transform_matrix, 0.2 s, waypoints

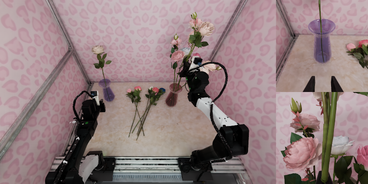R 490 -249 443, 97 9 23, 11 -99 -7, 3. L 345 316 239, 93 4 -38, 4 -100 0, 26. Camera -117 43 885, 64 1 -77, 0 -100 -2
right matrix: -0.226 0.114 0.968 0.490 -0.099 -0.991 0.094 -0.249 0.969 -0.075 0.235 0.443; gripper: 0.003
left matrix: 0.376 0.041 0.926 0.345 0.018 -0.999 0.037 0.316 0.926 0.003 -0.377 0.239; gripper: 0.026

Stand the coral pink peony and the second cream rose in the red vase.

right matrix: -0.247 0.107 0.963 0.489 -0.135 -0.988 0.076 -0.253 0.960 -0.111 0.258 0.380; gripper: 0.000
left matrix: 0.376 0.041 0.926 0.345 0.017 -0.999 0.037 0.316 0.926 0.002 -0.377 0.239
